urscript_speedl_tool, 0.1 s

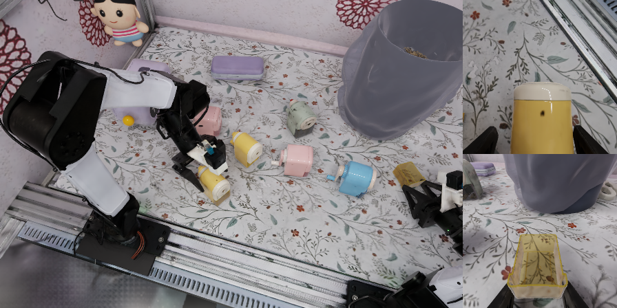R 445 676 316, -29 31 91, 95 3 30, 47. L -60 636 331, 45 76 -47, -73 2 -68, 70. Camera 695, -2 85 53, 100 2 0

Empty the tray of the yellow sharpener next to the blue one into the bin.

speedl(in_tool([0.002, -0.002, 0.004, 0.02, 0.00, -0.01]), a=5) # right
rq_move(152) # right
speedl(in_tool([-0.005, 0.012, 0.008, -0.01, 0.02, -0.01]), a=5) # left
rq_move(96) # left
